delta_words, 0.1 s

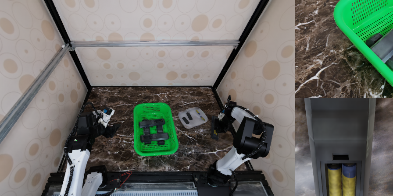R 481 825 410, 0 100 1, 95 0 -32, 7. L -185 655 373, 44 57 69, 84 1 -54, 74. Camera 881, 1 76 65, 100 -1 0

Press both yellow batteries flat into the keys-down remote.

R right 4 down 17 away 8 ccw 1 close 1 L right 0 open 1
